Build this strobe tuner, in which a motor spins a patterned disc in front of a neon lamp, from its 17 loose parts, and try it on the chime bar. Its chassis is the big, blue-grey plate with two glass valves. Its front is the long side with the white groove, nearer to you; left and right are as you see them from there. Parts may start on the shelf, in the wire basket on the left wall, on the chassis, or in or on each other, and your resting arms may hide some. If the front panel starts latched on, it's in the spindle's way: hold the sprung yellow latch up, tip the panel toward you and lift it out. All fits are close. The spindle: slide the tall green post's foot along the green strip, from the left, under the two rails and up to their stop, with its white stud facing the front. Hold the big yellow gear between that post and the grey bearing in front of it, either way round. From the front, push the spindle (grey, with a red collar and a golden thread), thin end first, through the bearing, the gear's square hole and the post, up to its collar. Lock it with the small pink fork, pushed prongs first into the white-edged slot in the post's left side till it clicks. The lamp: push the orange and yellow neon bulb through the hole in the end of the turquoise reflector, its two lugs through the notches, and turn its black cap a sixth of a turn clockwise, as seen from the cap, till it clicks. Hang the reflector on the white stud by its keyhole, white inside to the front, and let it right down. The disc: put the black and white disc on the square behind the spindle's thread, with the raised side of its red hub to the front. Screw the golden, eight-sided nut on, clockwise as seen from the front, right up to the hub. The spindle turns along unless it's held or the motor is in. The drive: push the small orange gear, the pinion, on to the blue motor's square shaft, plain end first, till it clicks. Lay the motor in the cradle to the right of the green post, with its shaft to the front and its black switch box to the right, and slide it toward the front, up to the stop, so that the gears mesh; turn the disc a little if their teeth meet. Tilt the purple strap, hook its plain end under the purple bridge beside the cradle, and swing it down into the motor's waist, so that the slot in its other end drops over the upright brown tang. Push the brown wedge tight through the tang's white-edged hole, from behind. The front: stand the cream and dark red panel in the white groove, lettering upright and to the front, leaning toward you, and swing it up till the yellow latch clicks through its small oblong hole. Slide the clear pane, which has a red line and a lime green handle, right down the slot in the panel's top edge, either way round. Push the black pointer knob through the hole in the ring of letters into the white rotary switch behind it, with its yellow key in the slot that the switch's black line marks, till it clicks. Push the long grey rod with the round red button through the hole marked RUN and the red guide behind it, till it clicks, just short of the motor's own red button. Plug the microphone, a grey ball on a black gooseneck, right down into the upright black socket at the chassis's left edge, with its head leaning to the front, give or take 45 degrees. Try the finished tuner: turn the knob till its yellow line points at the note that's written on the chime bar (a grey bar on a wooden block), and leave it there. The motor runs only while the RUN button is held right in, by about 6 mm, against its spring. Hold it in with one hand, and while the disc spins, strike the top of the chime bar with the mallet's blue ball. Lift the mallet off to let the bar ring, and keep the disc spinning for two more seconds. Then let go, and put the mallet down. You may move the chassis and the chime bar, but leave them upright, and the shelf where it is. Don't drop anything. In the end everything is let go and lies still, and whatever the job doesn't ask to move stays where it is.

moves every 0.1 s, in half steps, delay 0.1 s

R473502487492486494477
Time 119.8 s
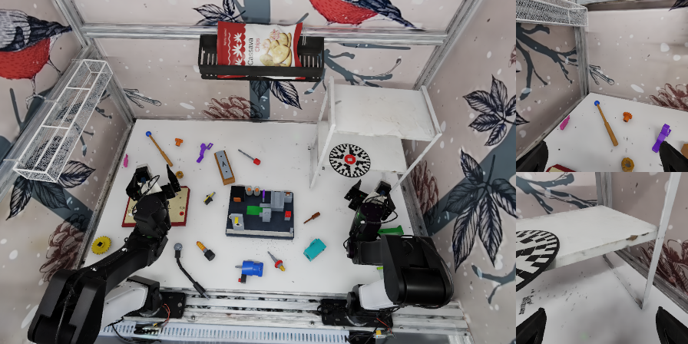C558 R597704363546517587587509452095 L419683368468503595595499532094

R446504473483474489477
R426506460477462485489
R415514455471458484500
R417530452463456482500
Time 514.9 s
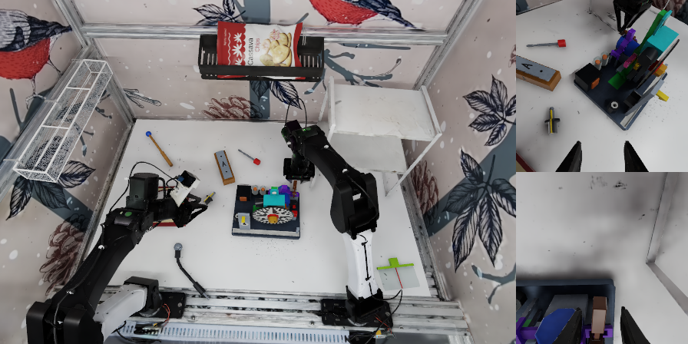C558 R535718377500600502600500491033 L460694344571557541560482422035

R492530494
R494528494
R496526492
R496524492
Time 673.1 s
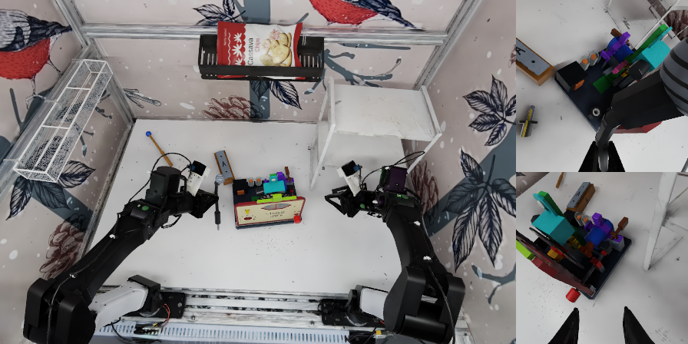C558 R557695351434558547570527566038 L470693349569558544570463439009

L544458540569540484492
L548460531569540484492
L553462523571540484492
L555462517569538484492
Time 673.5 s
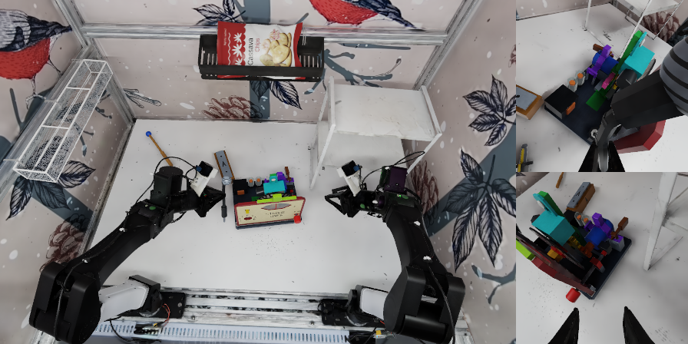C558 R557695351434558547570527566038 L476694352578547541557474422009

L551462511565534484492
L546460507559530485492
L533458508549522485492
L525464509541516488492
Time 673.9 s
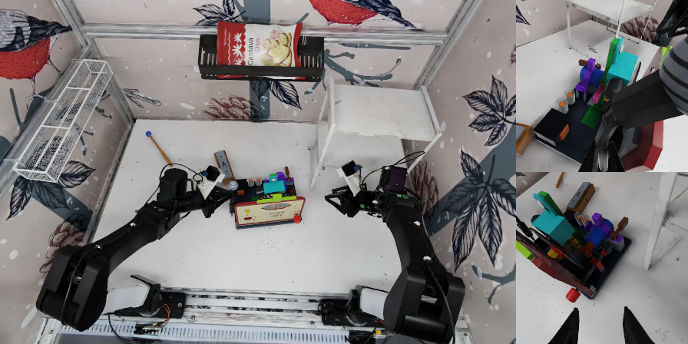C558 R557695351434558547570527566038 L481695353585537537545485412009

L518472507538514490492
L516482505534512490492
L514490503530512492492
L514490503530510492492
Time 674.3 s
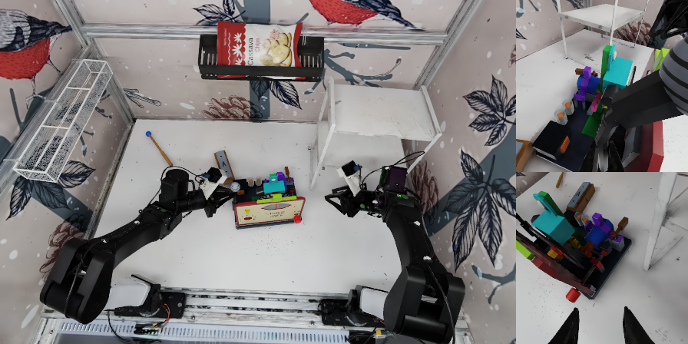C558 R557695351434558547570527566038 L483696353587534536541490410009

L512484503530510492492
L510478503528508492492
L508474504526506493492
L508472504524506493492
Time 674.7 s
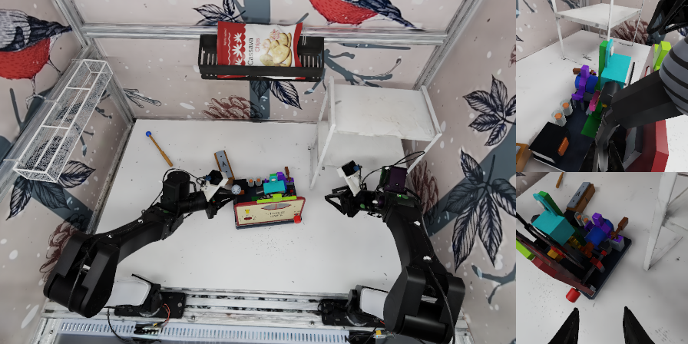C558 R557695351434558547570527566038 L483697353588532535540492409009

L508474504524506493492
L508474504524506493492
L506474506522504493492
L506472508520502493492
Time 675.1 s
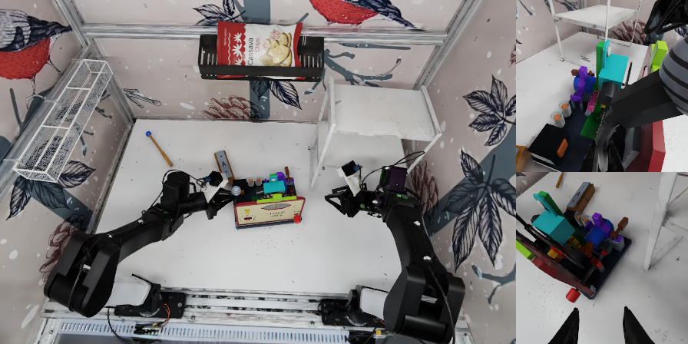C558 R557695351434558547570527566038 L484697352589531534538493408009

L507472510518500493492
L505470512518500493492
L505472512516500493492
L505472514516500495492
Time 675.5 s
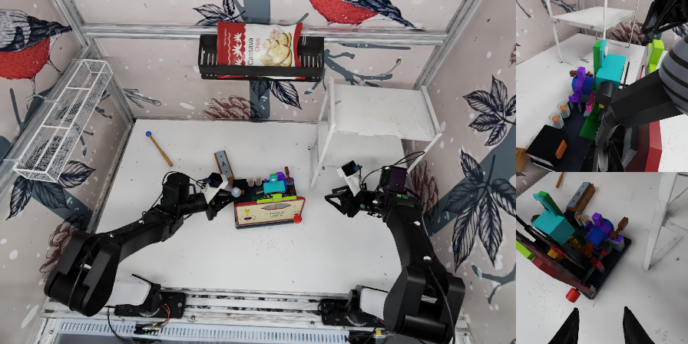C558 R557695351434558547570527566038 L484697352589530534537494407009

L505472514516498495492
L503472512514498495492
L503472512514498495492
L499478512510496497492
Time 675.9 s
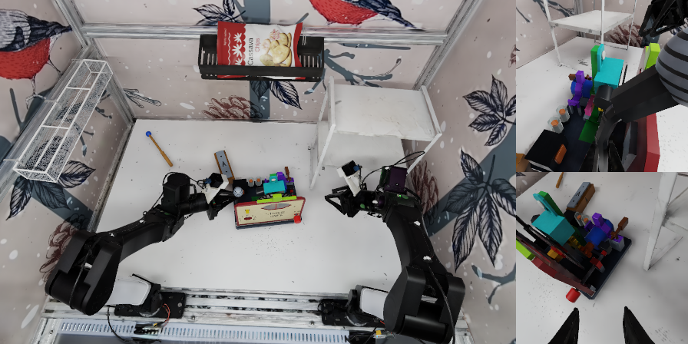C558 R557695351434558547570527566038 L485694353590525535536500407009

L496498506
L494516498488498505492
L494522494484498505492
L496524492484500505492
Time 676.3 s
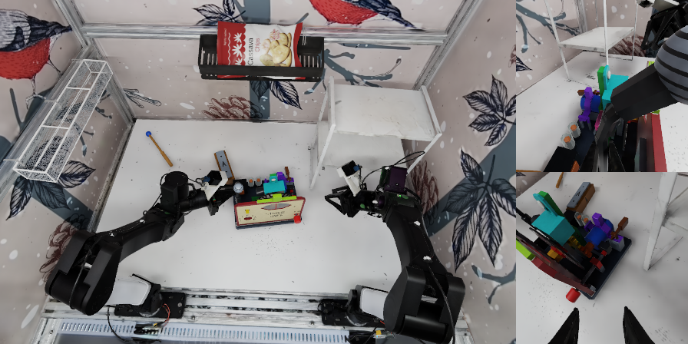C558 R557695351434558547570527566038 L485691355590521537537505407009

L496524492484500505492
L496520492486500505492
L498516494488500503492
L498510496492500502492
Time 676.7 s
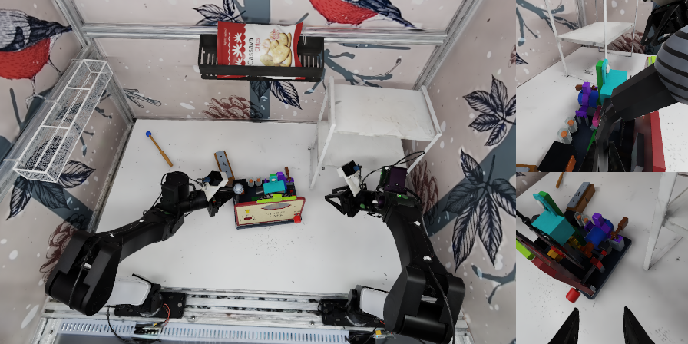C558 R557695351434558547570527566038 L485693354590525536537501407009

L498506498
hold
hold
hold
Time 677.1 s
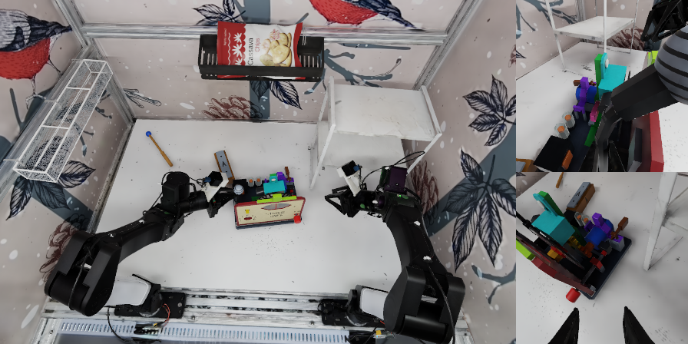C558 R557695351434558547570527566038 L485694353590527536537499407009

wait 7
R480478493506496492500 L498496500504502494492
R461456488509492483500 L496494502505502490492
R451438485513488477500 L494496502507504488492
R445436481516488469500 L498506496504504492492
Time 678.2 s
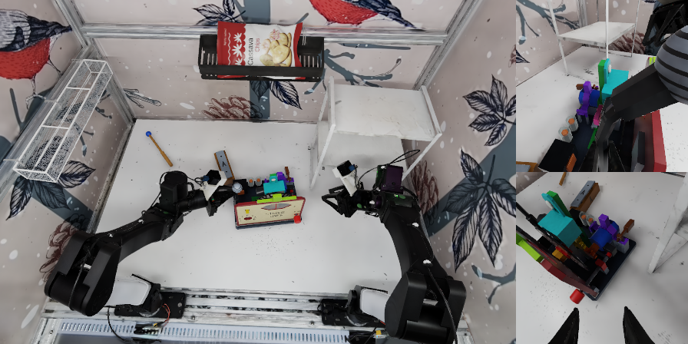C558 R551690350434559546567520571038 L484691355591521537537502407009

R443454475514490463500 L500520492498504496492
R463482478506496470500 L501524490494504498492
R465490482508500467500 L500526492494502500492
R463490486512500463500 L500530492492502502492
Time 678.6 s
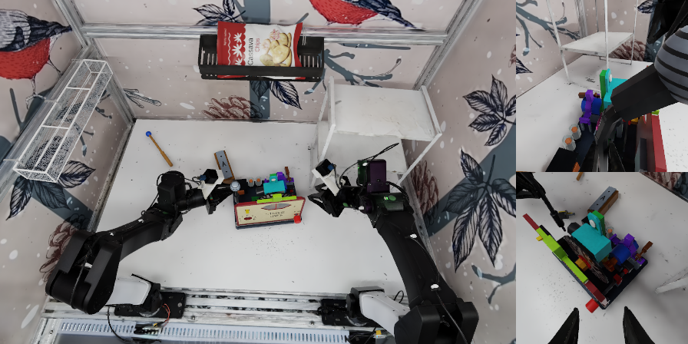C558 R541684346439565545562505578038 L484690355592518536536503407009

R443486481518494457500 L500526494492500502492
R443480483524494457500 L500514496
R449486489526496455500 L500506498
R453492491526498455500
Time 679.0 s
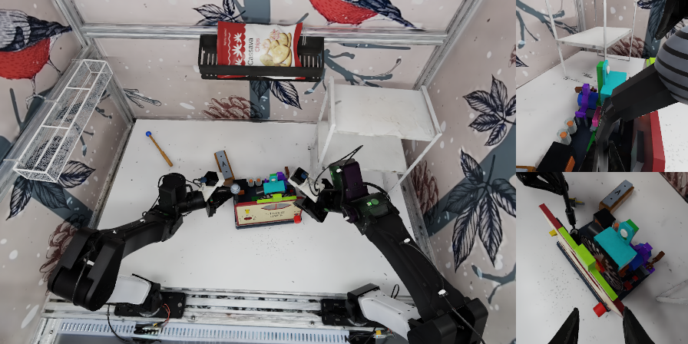C558 R527682340447573543550486585038 L484693354591520535536500407009

R454498495526500455500
R452504499525500453500
R452512501527500452500
R452510501530500454500
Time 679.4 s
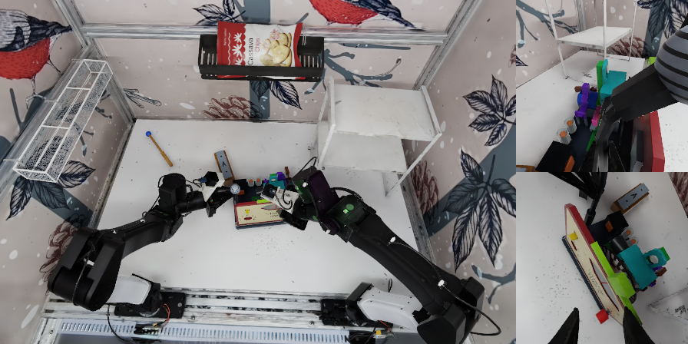C558 R516683336457578545537470588038 L484693354591520535536500407009

R450514501530498456500
R448514501532498458500
R446518503532496458500
R446520501532494458500
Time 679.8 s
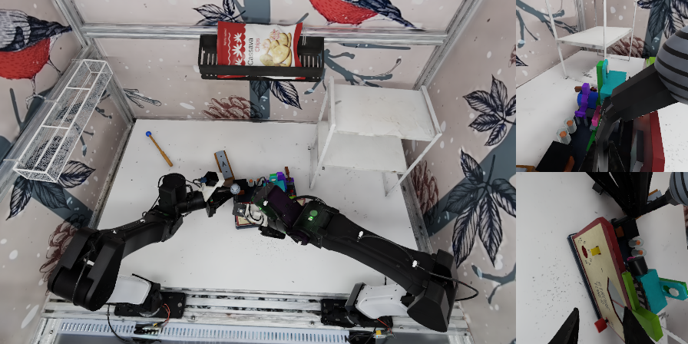C558 R503689332471581551518453586038 L484693354591520535536500407009

R468508508526500470500
R470510506528498470500
R464516504528496468500
R464512502525494473500
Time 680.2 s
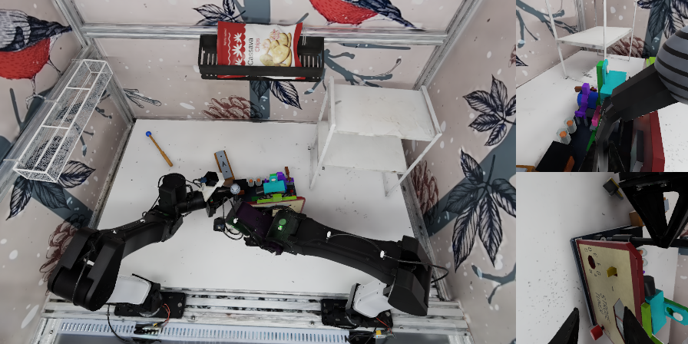C558 R495693330481580557505443582038 L484693354591520535536500407009

R462526500524492471500
R466526502526494470500
R462524502527494472500
R468526504523494477500
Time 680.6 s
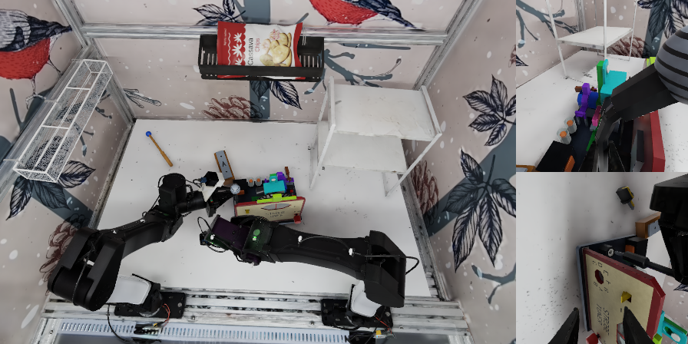C558 R487701327488579561490438578038 L484693354591520535536500407009

R480522507521496481500
R485514511519498487500
R482510509519498489500
R484508509518500491500
